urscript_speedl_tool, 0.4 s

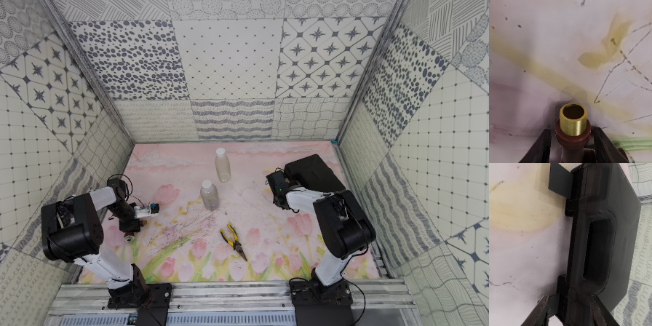R 209 813 497, 47 69 56, 60 -71 37, 37. L -461 864 379, 0 100 0, 37 0 -93, 40. Camera 879, -1 77 63, 100 1 0

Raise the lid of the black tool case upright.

speedl(in_tool([0.041, 0.039, 0.015, 0.56, 0.24, 0.36]), a=5) # right
rq_move(142) # right
speedl(in_tool([0.000, 0.000, 0.000, 0.00, 0.00, 0.00]), a=5) # left
rq_move(136) # left
